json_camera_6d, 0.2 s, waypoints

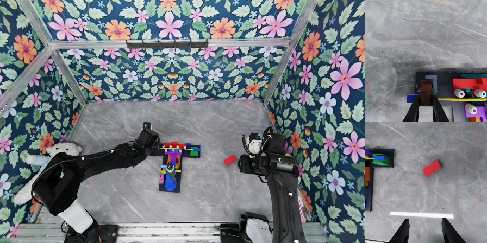R 247 171 758, -17 20 97, 98 12 15, 42. L -155 111 930, 6 -9 99, 100 3 -6, 18. Camera 883, -1 -62 -78
{"right": {"position": [0.247, 0.171, 0.758], "rotation": [0.085, -0.973, 0.212, 0.982, 0.118, 0.148], "gripper": 0.042}, "left": {"position": [-0.155, 0.111, 0.930], "rotation": [0.026, -0.995, -0.096, 0.998, 0.032, -0.057], "gripper": 0.018}}

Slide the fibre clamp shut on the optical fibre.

{"right": {"position": [0.247, 0.171, 0.758], "rotation": [0.085, -0.974, 0.212, 0.982, 0.118, 0.147], "gripper": 0.043}, "left": {"position": [-0.153, 0.130, 0.934], "rotation": [0.039, -0.990, -0.134, 0.998, 0.046, -0.052], "gripper": 0.015}}
